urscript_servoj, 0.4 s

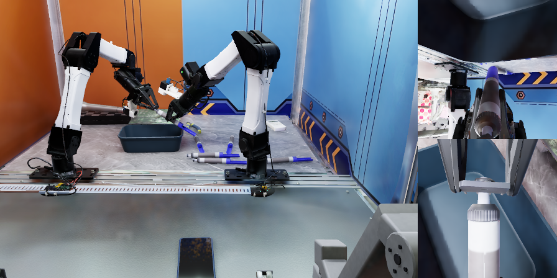R joints 41 86 52 -12 -18 -20, 269 -4 128, 30 66 -69, 92 -39 3, 18. L joints -19 116 96 -80 54 -79, 296 63 164, -35 -72 -60, 91 -42 -2, 24. Camera -976 -165 491, 94 1 -34, 1 -100 0
servoj([0.7131, 1.5094, 0.9002, -0.2065, -0.3100, -0.3533]) # right
rq_move(204) # right
servoj([-0.3301, 2.0245, 1.6772, -1.4028, 0.9354, -1.3837]) # left
rq_move(190) # left

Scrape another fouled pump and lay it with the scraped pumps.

servoj([0.7102, 1.5126, 0.9088, -0.2937, -0.2959, -0.3526]) # right
rq_move(255) # right
servoj([-0.2614, 2.0337, 1.8013, -1.5473, 0.8427, -1.3217]) # left
rq_move(255) # left
